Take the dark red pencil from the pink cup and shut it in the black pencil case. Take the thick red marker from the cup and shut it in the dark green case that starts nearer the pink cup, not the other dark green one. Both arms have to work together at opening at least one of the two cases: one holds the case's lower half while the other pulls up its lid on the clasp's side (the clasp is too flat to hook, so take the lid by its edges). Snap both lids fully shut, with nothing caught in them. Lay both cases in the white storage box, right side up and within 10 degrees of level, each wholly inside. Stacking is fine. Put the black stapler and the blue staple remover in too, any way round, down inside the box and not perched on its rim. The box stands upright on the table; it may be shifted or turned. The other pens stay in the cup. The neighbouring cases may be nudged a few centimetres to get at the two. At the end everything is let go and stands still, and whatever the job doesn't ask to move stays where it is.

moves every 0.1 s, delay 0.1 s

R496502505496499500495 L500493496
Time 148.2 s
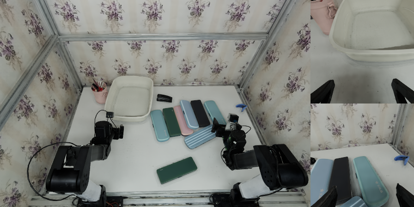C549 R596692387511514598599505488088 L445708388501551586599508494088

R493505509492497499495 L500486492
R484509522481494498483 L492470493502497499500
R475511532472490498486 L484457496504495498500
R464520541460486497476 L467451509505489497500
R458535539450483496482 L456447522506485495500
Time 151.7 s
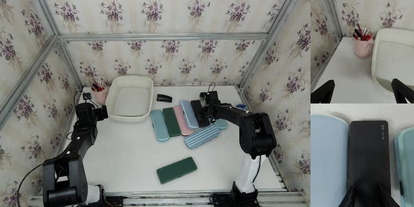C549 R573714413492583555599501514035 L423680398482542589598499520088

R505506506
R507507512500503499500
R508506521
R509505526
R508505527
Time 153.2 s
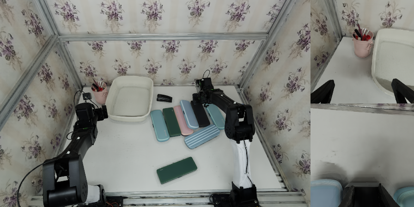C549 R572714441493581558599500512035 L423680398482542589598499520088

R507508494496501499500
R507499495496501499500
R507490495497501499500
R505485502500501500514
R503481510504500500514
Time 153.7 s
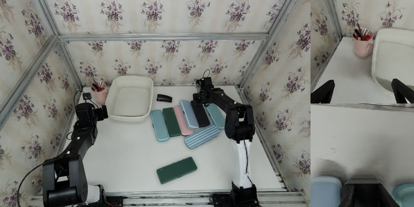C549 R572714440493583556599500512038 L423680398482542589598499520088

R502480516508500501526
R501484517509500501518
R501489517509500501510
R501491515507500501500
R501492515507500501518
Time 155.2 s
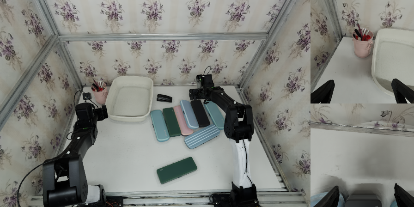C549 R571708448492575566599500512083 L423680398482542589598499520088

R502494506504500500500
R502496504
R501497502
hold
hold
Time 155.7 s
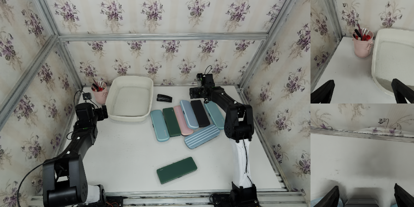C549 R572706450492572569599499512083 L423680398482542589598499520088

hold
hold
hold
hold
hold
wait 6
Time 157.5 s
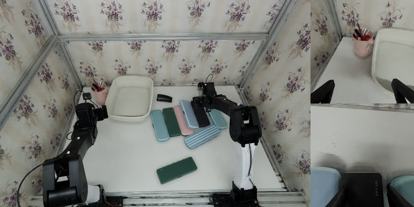C549 R574713433492577563599500512056 L423680398482542589598499520088

R498487458509501501483
R497496474508501501493
R497505494508502501500
R498513502506502501500
R498508504504502501500
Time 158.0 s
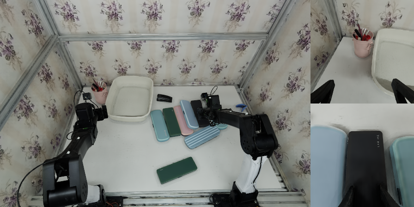C549 R574714416491574567599500513035 L423680398482542589598499520088

R498508502
R498508501
R498509500
R498509500
R498508499
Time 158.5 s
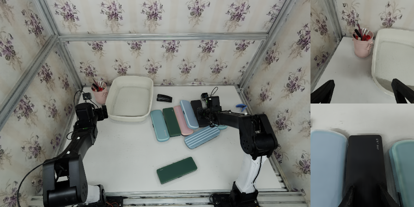C549 R574714417491571570599500513035 L423680398482542589598499520088

R499508497
R499508496
R499508496
R500508496
R500508496497499500500
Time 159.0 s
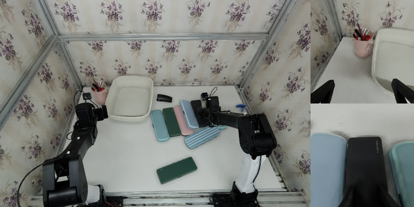C549 R574714418492570571599500511035 L423680398482542589598499520088

R500508496497499500500
R500508496
R500508495497500499500
R501509501497500499500
R502510507497500499500
R503511512497499500500
R505512512496499499500
R507514511495499499500
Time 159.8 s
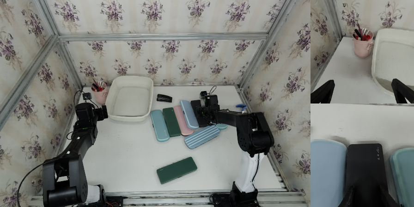C549 R573714422492569572599500511035 L423680398482542589598499520088

R506515512495499499500
R506514513494499499500
R506514514494499499500
R505513514493499499500
R505514513493499499500
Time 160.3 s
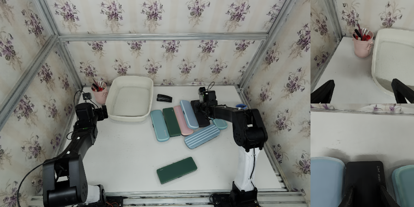C549 R573714432492567573599500511035 L423680398482542589598499520088

R505513506493499499500
R505513504493499499500
R505514504493498499500
R505514506494498499500
R506515502494499499500
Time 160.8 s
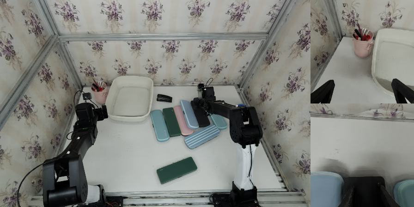C549 R572714438492568573599500511035 L423680398482542589598499520088

R506516500494499499500
R506515500494499499500
R506516502494499499500
R506516502493499499500
R506516502493499499500
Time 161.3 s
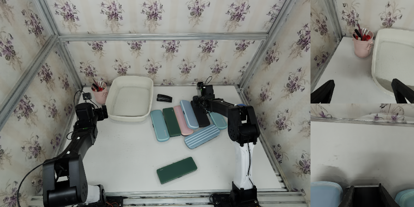C549 R572714442492568573599500511035 L423680398482542589598499520088

R506517498493499499500
R507517495493499499500
R507516492493499499500
R507516492493499499500
R507517491493499499500
R500500500500500500500
R500500500
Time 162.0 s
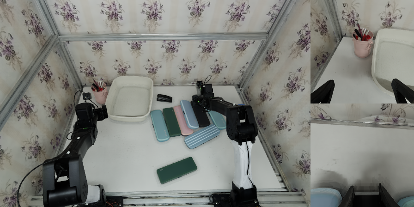C549 R571714444492568573599500511035 L423680398482542589598499520088

hold
R502501499
R502501499
hold
hold
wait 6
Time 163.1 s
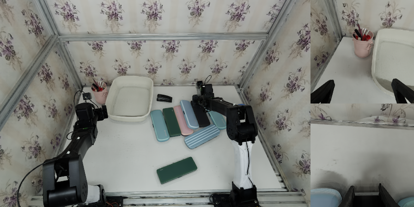C549 R571714444492567573599500511035 L423680398482542589598499520088

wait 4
R500492498
R500484498
R500473494498500500500
R500462491497500500500
R499463477493500499492
R499465467491500499492
R499465465492500499495
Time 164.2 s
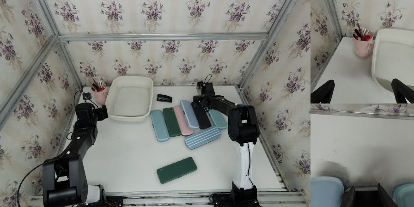C549 R572714438493576565599500511030 L423680398482542589598499520088

R497465463493500499492
R494466464494500499492
R492466464495500499500
R492466477499500500500
R493466478499500500493
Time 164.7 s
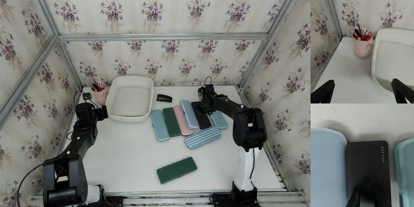C549 R573714418495589546599500511020 L423680398482542589598499520088

R494465477499500500493
R494466471497500500500
R493466480
R493466485502500500495
R493467489503500501495
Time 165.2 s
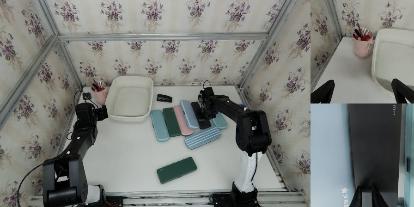C549 R572714403497596529599499510012 L423680398482542589598499520088

R493467491504500501500
R493467494505499501500
R493467499507499501500
R493468503508499502500
R493469508510499502500
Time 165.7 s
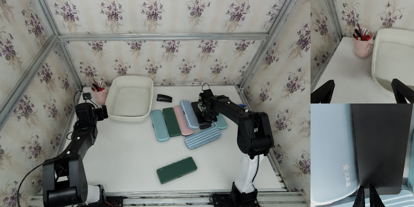C549 R572714394499598519599499510007 L423680398482542589598499520088

R493469509510499502500
R492469510511499502500
R491468510511499502500
R491469509510499502500
R492469511511499502500
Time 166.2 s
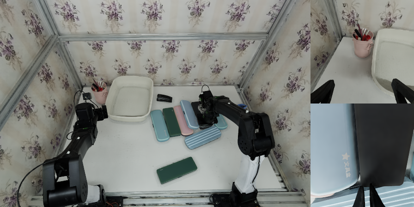C549 R572714390500599514599498510007 L423680398482542589598499520088

R493470513511499503500
R493469516513499503500
R492469518513499503500
R492469519513499503500
R492470519513499503500
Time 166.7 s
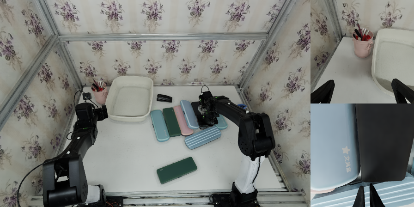C549 R572714388500599512599498510007 L423680398482542589598499520088

R492470520514499503500
R492472519513499503500
R493478518511500502500
R496488513507500501500
R499497507
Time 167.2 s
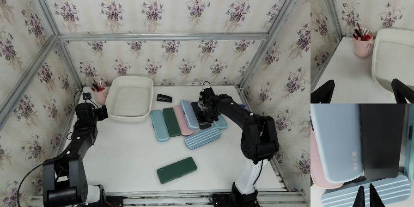C549 R570706392498597522599500511007 L423680398482542589598499520088

R501501502
R501502501
R501502500
R501502500
R501502499
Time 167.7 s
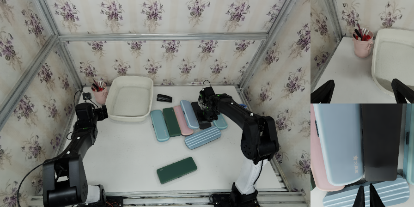C549 R570706393498597525599499511007 L423680398482542589598499520088

R501502499
R500502499
R500502499
R500502499
R500502499
R500502499
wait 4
R502506495498500500500
R504511491496500500500
R507516487494499500500
R508518485494499500500
R506521488495499500500
R504523491497499501500
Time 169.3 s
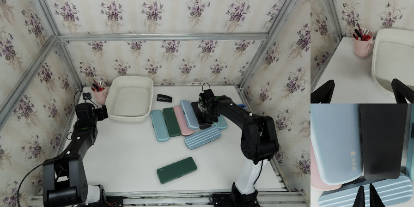C549 R571709390499598520599499511007 L423680398482542589598499520088

R503525496
R502527499
R502520501
R501514501
R501507501
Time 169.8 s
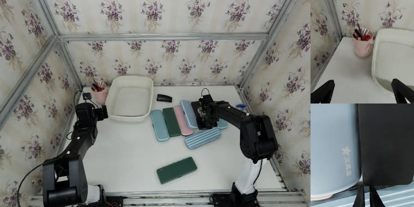C549 R572717388500598519599498511007 L423680398482542589598499520088

R501506500
R502507504
R502508508
R504507513
R505503519
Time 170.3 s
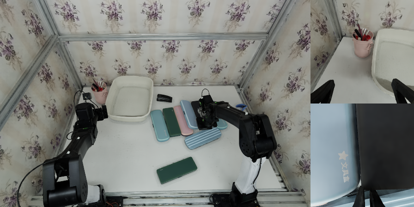C549 R572719389500598519599498511007 L423680398482542589598499520088

R509499523500498501513
R513498524499498501513
R512499524499498501515
R510500524498498501509
R505501526497498501505
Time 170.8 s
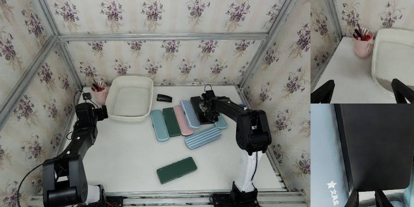C549 R577719400500598520599498510025 L423680398482542589598499520088

R501501530497498501500
R498501528497498501500
R498502525497498501500
R499502512496498501500
R501502502496498501500
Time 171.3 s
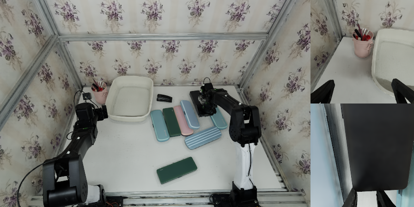C549 R577719413500598522599498511028 L423680398482542589598499520088

R502493493496499501500
R502483493497499501500
R501469495
R500456497
R497461518509499503517
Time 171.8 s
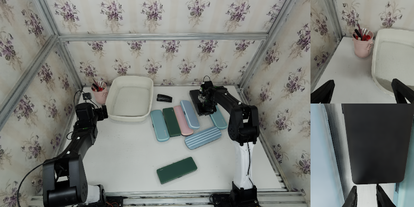C549 R577716414500598519599498511028 L423680398482542589598499520088

R495471536518499504517
R493483553526499505526
R490485569532499506518
R489488575535499506525
R489492578535498506517
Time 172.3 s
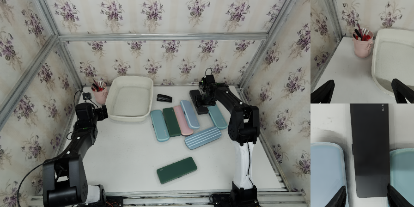C549 R575708428497591542599499511065 L423680398482542589598499520088

R491499564528498505515
R493501550522498504506
R496496532515499503500
R498491522511499502500
R499490514507499501500
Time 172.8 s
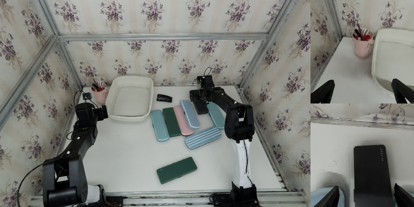C549 R572709446493576564599500511083 L423680398482542589598499520088

R499494510505499501500
R500496508504499501500
R500496508504499501500
R500497506
R500499504
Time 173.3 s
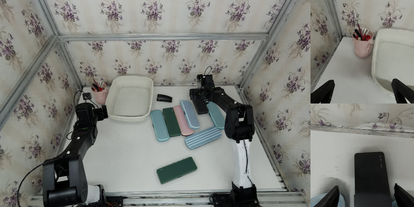C549 R572707448493573568599500511083 L423680398482542589598499520088

R500500502
hold
hold
hold
hold
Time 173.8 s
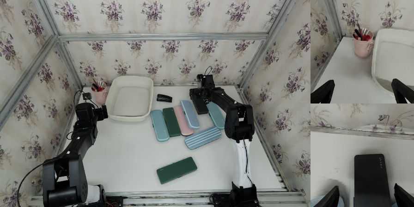C549 R572707449492573568599500512083 L423680398482542589598499520088

R501500503498499500500
R503501507497499499500
R504504509496498499500
R506510505493498499500
R505514500492498499500
R504514497492498499500
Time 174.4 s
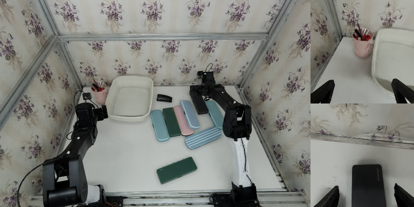C549 R573705455491571569599500513083 L423680398482542589598499520088

R502513494492499499500
R501510493494499499500
R500510493495499499500
R500511492495499500500
R500518493496500500500
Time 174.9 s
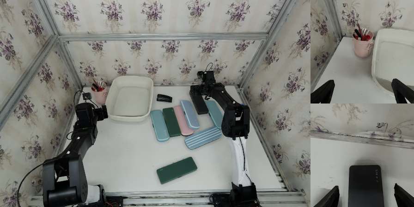C549 R574707456490574567599500514083 L423680398482542589598499520088

R500524493496500500500
R500529493496500500500
R501526494496500500500
R500522496
R500519496
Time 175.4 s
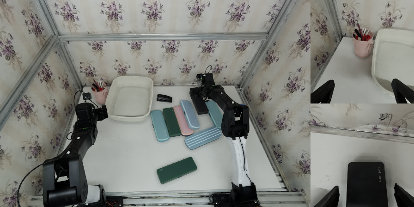C549 R574712455490575565599500515083 L423680398482542589598499520088

R501519495
R501520495
R501521495
R501520495
R500517495
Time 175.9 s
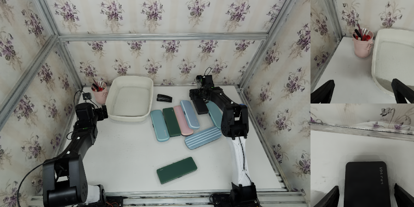C549 R574715455490575566599500515083 L423680398482542589598499520088

R500514495
R500512495
R500511495
R501511494
R500510495
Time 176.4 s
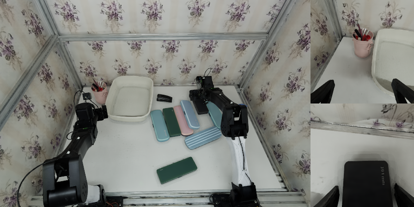C549 R574717455490575565599500515083 L423680398482542589598499520088

R500507496498500500460
R500502498499500500460
R500501499500500500460
R500501498500500500460
R500501498499500500460
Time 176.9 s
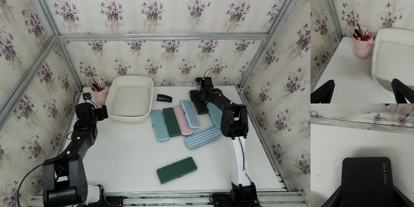C549 R574719454490576564599500515068 L423680398482542589598499520088

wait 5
R500491499500500500490
R500482499
R501464499502500500490
R501447499503500500490
R501431500505500500490
R500415503508500501490
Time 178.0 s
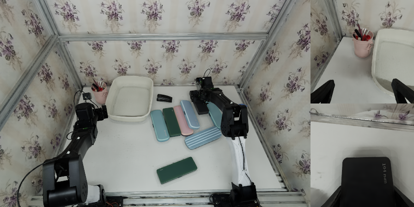C549 R574718453490578562599501515068 L423680398482542589598499520088

R495406502512499501490
R491405497513498501490
R475422478510495501490
R458440461508491501490
R441457447506487501490
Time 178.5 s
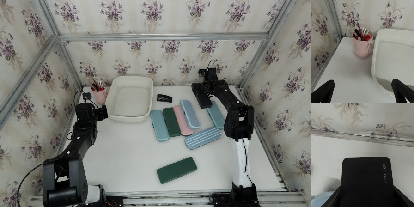C549 R573699449489576564599500516068 L423680398482542589598499520088

R432462447507485501490
R433460452510485502490
R437458454511486503490
R439457453511487503490
R439458453511487504490
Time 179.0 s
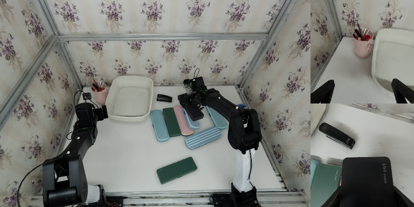C549 R547698423478579557593500536068 L423680398482542589598499520088

R438459452510487504490
R440463451509488504490
R441465451508489504490
R442468451507490504490
R441472454507491504490
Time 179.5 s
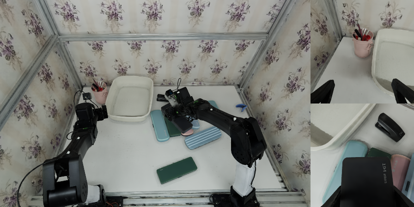C549 R522694399465578551583500556068 L423680398482542589598499520088

R440477455507491504490
R439485458506491504490
R437491462506491505490
R434499467505491505490
R431507471504491504490
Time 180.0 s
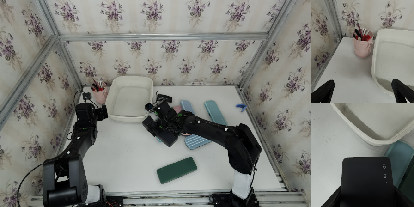C549 R497694378455578544570500571068 L423680398482542589598499520088

R427509473504491504490
R425505473505491506490
R423502472505491507490
R423501471505490507490
R423503471504490507490
